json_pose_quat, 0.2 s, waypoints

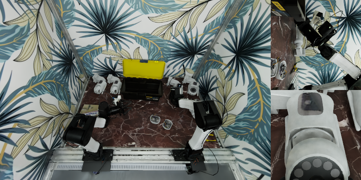R 459 -316 71, 70 -40 -59, -42 -90 12, 61. L 289 95 176, 34 -94 0, 0 0 100, 79. Camera -125 58 884, 62 0 -79, 0 -100 0
{"right": {"position": [0.459, -0.316, 0.071], "rotation": [0.148, 0.877, -0.167, 0.426], "gripper": 0.061}, "left": {"position": [0.289, 0.095, 0.176], "rotation": [0.696, 0.697, 0.122, 0.119], "gripper": 0.079}}

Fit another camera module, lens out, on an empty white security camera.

{"right": {"position": [0.467, -0.314, 0.071], "rotation": [0.140, 0.883, -0.155, 0.420], "gripper": 0.050}, "left": {"gripper": 0.080}}
